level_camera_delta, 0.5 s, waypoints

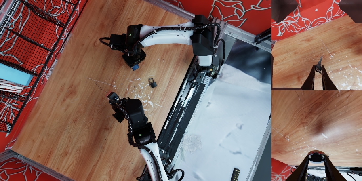R -6 796 201, -1 96 -27, 82 16 54, 37. L -103 709 3, -69 58 42, 64 22 74, 18. Camera 872, 0 100 8, 100 0 0

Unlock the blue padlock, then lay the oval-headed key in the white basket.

R526517542502480488463 L444459494505493495482
